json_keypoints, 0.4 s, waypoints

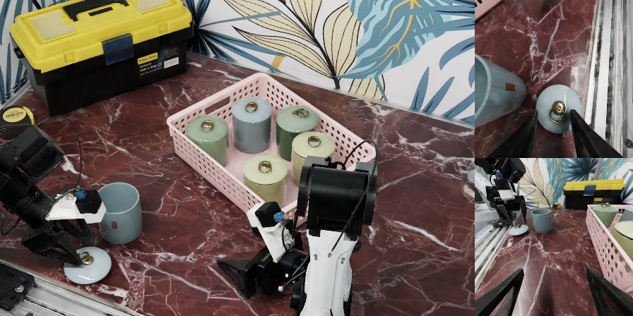R 201 -100 63, 21 95 -21, 98 -22 -2, 89. L 101 156 44, 14 -59 -79, -97 -23 0, 49. Camera -595 -475 1060, 67 32 -67, 42 -91 -1
{"right": {"points": [176.3, -214.8, 88.2, 148.3, -88.3, 64.3, 254.7, -112.2, 61.7]}, "left": {"points": [84.2, 226.8, 139.7, 67.2, 148.0, 44.3, 134.8, 163.8, 44.5]}}

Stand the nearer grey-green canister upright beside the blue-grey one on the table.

{"right": {"points": [176.9, -214.7, 88.5, 148.9, -88.1, 64.4, 255.6, -112.1, 62.2]}, "left": {"points": [82.4, 233.2, 209.0, 65.4, 154.0, 113.8, 133.5, 170.7, 113.6]}}
